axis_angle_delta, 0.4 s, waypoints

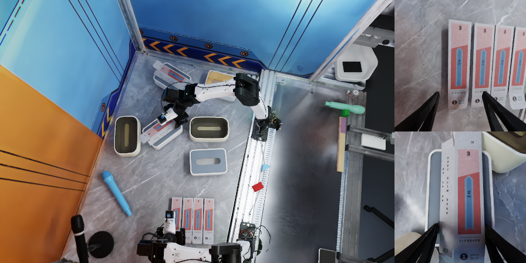R 462 -198 78, 35 37 -86, 76 -65 3, 78. L 334 301 72, -5 -36 -93, -98 -18 12, 75. Camera 250 190 1299, 6 -28 -96, -98 -20 0

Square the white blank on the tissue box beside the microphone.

right position: -0.3 -0.5 -0.2; rotation: -0.97 -0.17 -0.16 2.0; gripper: 7.2
left position: -0.4 -0.3 5.6; rotation: -0.67 -0.70 -0.24 0.8; gripper: 7.6
